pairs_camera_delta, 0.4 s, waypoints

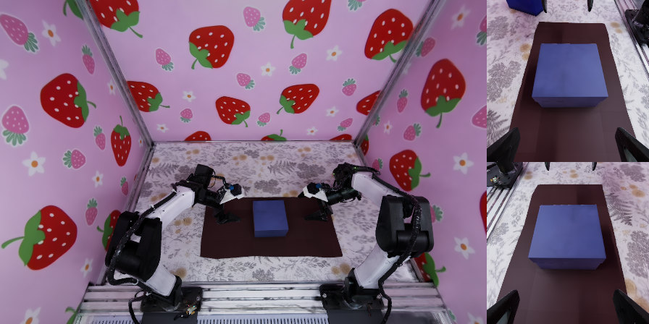R 234 171 836, -82 41 40, -6 -75 66, 93. L -21 173 828, 82 36 45, 2 76 -65, 93. Camera 882, 0 -64 -77

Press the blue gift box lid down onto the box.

R: position x=+0 y=-1 z=-1 rotation rx=+0.4 ry=+0.1 rz=-0.1 grip=+1 | L: grip=+1
